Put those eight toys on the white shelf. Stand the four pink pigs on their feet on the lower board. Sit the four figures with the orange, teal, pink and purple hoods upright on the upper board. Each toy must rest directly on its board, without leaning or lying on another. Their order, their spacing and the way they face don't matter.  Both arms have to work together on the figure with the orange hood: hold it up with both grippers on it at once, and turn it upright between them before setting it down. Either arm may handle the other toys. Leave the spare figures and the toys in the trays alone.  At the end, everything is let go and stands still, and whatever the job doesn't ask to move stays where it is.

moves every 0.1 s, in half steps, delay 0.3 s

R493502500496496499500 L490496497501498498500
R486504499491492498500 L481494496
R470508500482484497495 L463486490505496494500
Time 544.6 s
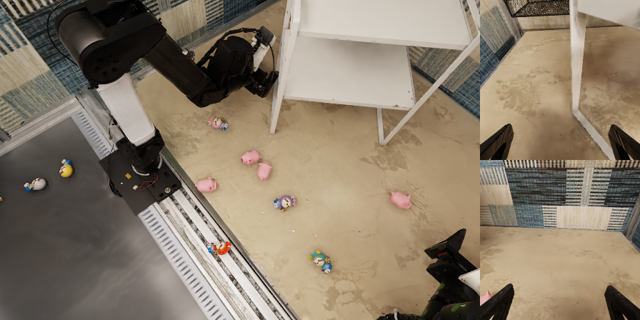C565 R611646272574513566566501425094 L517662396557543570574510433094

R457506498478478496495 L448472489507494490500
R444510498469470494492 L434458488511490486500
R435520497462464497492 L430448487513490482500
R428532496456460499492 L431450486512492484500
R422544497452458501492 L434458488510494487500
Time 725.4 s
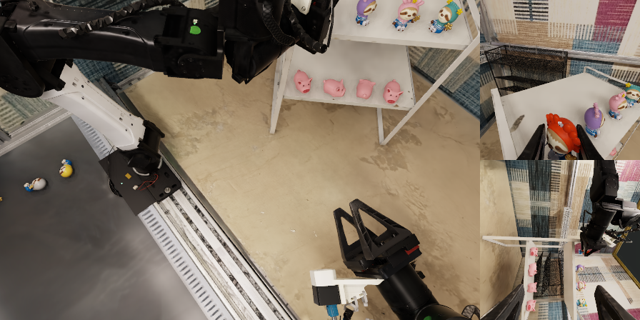C565 R539617284449488586501401487073 L535581359569504572572492431028

L520554497498498516500
L524558495498498519500
L525564494499498522500
L522564494497500520500
L518566493497500520500
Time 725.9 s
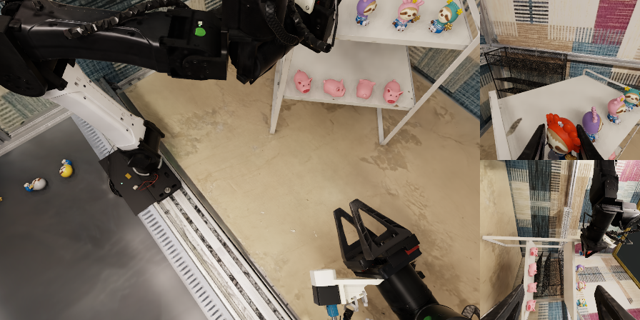C565 R539617284449488586501401487073 L536580359569503573572492432028

L516566495497500520500
L518566493497500520500
L516566495497500520500
L515566494497500520500
L515566494497500520500
L516566492497500520500
L515566494497500520500
L514554495498500516500
L510542497500500510500
L511548496500500513500
L512556494499500514500
L512562494500500517500
L515568494500500520500
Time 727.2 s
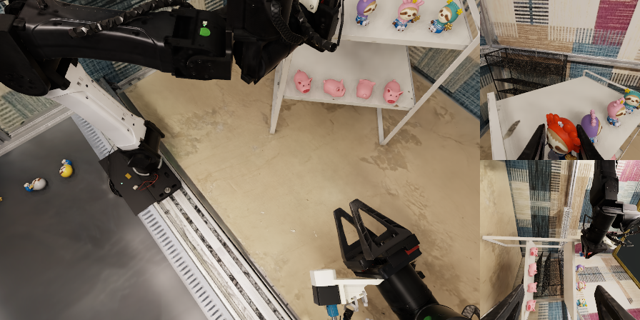C565 R539617284449488586501401487073 L537580359568502573573492432028

L515568494500500520500
L514568495500500520500
L512570494498500519500
L512570494498500519500
L512570494498500519500
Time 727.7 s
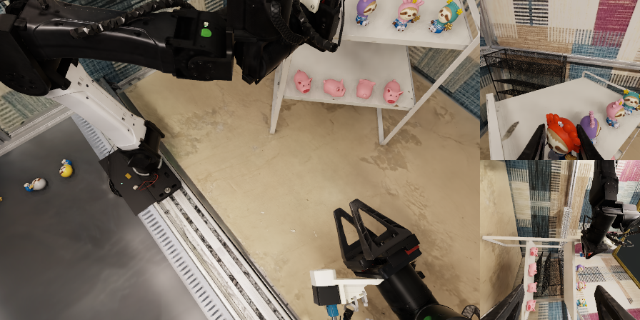C565 R539617284449488586501401487073 L537579359568501573573491432028

L512570494499500522500
L512570494499500522500
L512572494499500522500
L511570496499500522500
L511572496499500522500
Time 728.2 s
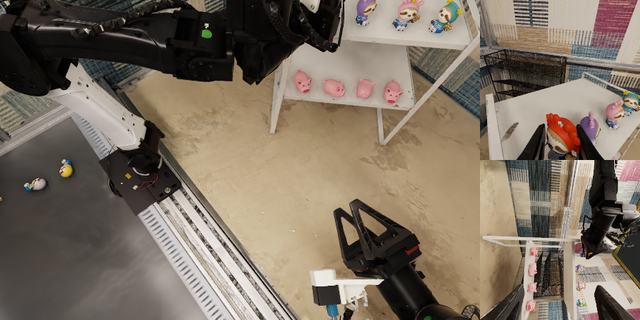C565 R539617284450488586501401487073 L537579359568501573573491432028

L512570494499500522500
L512572494499500522500
L512570494499500522500
L512570494499500522500
L512570494499500522500
L512570494499500522500
L511570496499500522500
L511570496499500522500
L510558497498500519500
L507544498499500514500
L508552496498500516500
L511558496498500519500
L511564496500500520500
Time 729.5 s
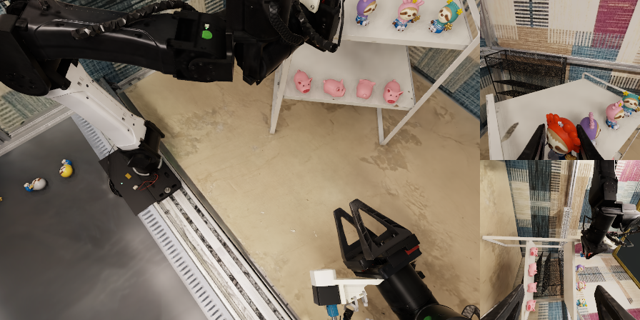C565 R539617284450488586501401487073 L537579359568500573573491432028

L511570496499500522500
L511570496499500522500
L511572496499500522500
L512572497499500522500
L512572497498500523500
L512572497499500524500
L512572494499500524500
L512572494499500524500
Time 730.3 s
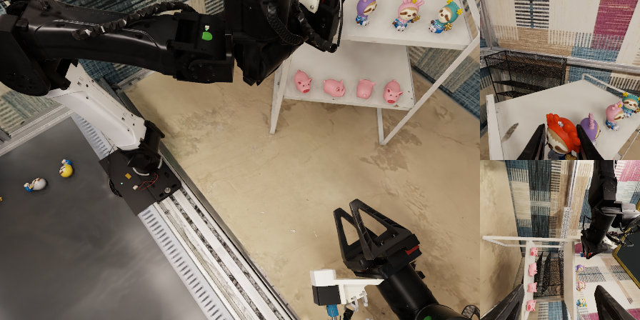C565 R539617284450488586501401487073 L537579359568499573573490432028

L514572495499500524500
L512572497499500524500
L512580497498500526500
L512588497498500529500
L512588497498500529500
L514588495498500529500
L514588495498500529514
L514588495498500529511
L512588497500500530506
L509590502499496532500
L509590502499496532500
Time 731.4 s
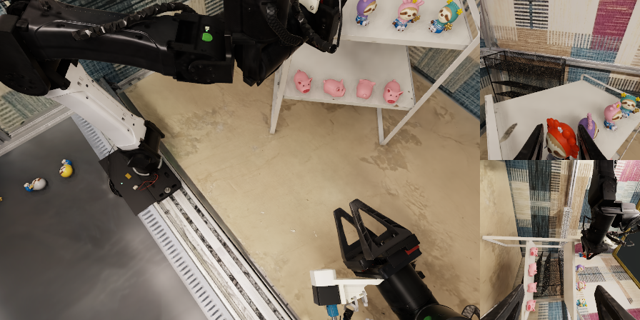C565 R539617284450488586501401487073 L538579358570498572571489431039

L509590502499498532500
L504574498498498529500
L500556493499500524500
L494540485498504523500
L484524478497506520500
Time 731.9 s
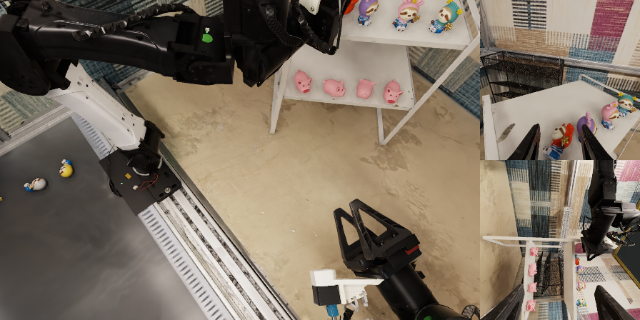C565 R539617284450488586501401487073 L538579358570498572571490431039

L472506467498510516500
L461482458497512508500
L449458452497514498500
L437440451494512491500
L435436454496508489500
L436442459496504492500
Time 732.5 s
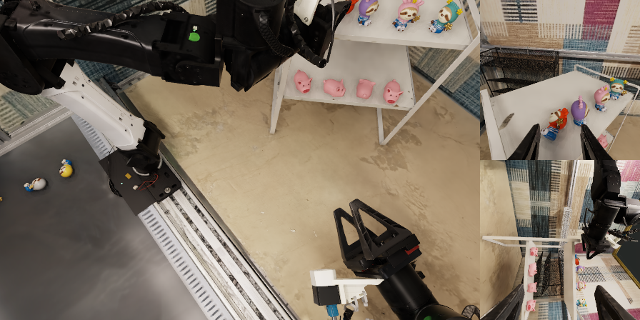C565 R539617284450488586501401487073 L535579351575504566566495425039

L448456473
L455466484497492500500
L467480498499490502500
L475492506499490502500
L482500511500490503500
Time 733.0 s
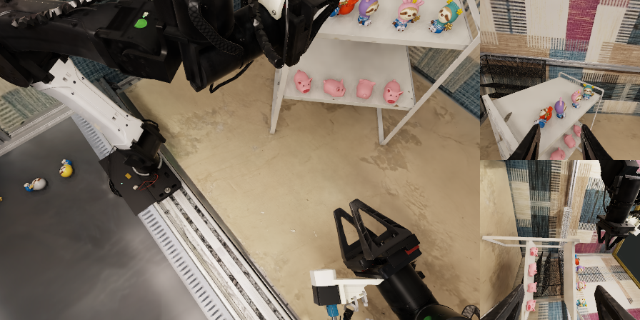C565 R539617284450488586501401487073 L526568341581500559558490419039

L483498510499492502500
L484498508499494502500
L485498506
L485496506
L485494506
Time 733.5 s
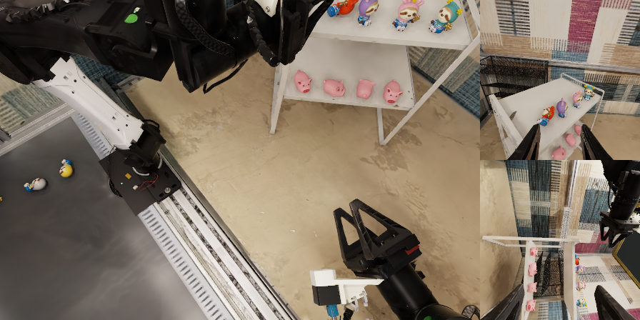C565 R539617284450488586501401487073 L525567341580501560560490421039

L485494506
L485494506
L485494506
L485494506
L485492506
L485494506
L488492506
L488492506
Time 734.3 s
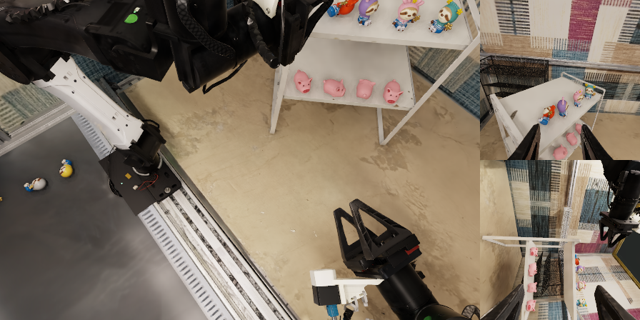C565 R539617284450488586501401487073 L525568341580501561560491421039

L489492504
L489492504
L489492504
L489492504
L489492504
L489494504
L492496504
L496500502
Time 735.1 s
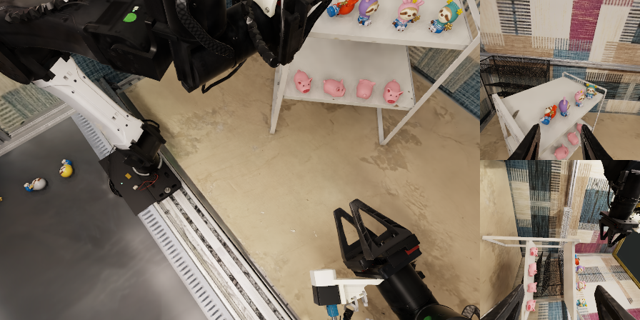C565 R539617284450488586501401487073 L524567341579501561561491421039

hold
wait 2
R504500498498504506500 L505506504498502506500
R507500498497508510500 L507508508497506510500
R514498495496514519500 L514514515496512519500
R520502493491518528500 L523524520494518528500
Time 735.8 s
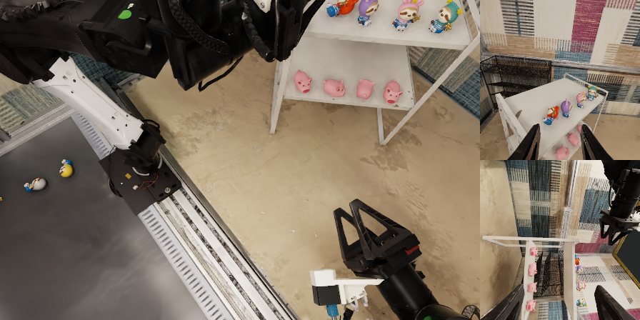C565 R539616284450488586501401487073 L523567342578501562562490422039

R529506492486524539500 L533538522492526537505
R534508491484528545500 L540552520491532546505
R538510493482530551500 L542560517489538552506
R541518496478530556500 L542562514488542553500
R545522496476532559500 L540564510485544554505
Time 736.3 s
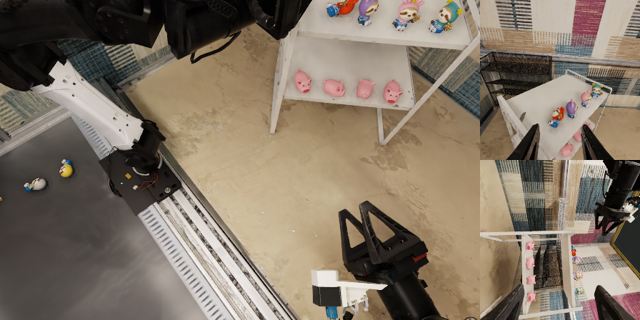C565 R542613282460483590510401486073 L524566349581513558559494419043

R547526497477532560500 L536562509485544554500
R547530497476532562500 L535560506485544554500
R547534497476532562500 L531558508486544552500
R546538499473530562500 L527556508487542548500
R542532497477530560500 L521554506487540545500
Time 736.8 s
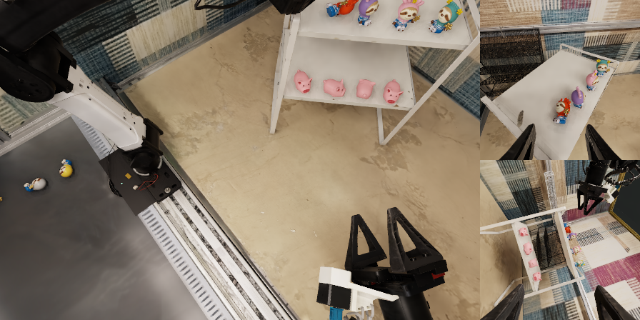C565 R548609279483479596532406485073 L531573357581542541545501410048

R542524497479530559500 L514546501488534536500
R542512494481532556500 L510538497491528528500
R540508493484532555500 L503530492493520520500
R542510491484532555500 L502520494496514512500
R540512490484532555500 L502512497498510506500
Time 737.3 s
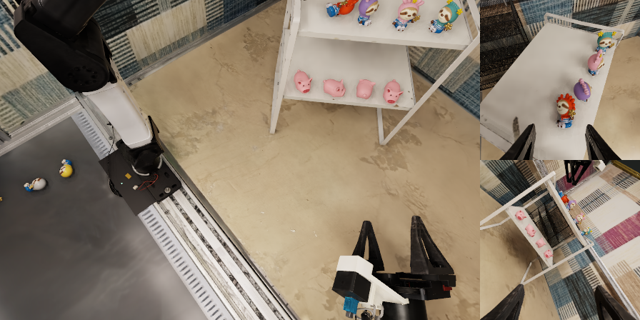C565 R554612278507488599557419486073 L535579361574563523528502404048

R541510488485532554500 L503510502500506503500
R538506486486532552500 L506508505
R536506485489532552500 L508508506
R535506486489532552500 L508508506
R534510488489532552500 L508506506
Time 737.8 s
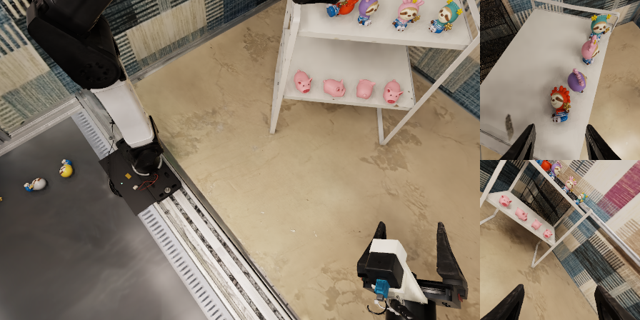C565 R562612276528502596575437479073 L534580359572567519524502403048

R533510490487532550500 L508508506
R532508487489530552500 L508506506
R531506486490530550500 L508506506
R531506486490530550500 L508506506
R531508486490532550500 L508508506
